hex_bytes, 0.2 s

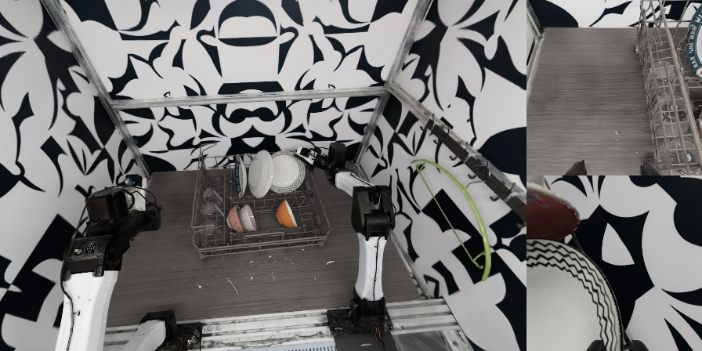R 146 648 740, -79 14 60, 40 -63 66, 12. L -332 534 372, -6 59 81, 100 0 7, 29. Camera 862, -1 73 69, 100 1 0

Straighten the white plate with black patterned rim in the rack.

8048038018017EA7FDC61800800800800800800A60
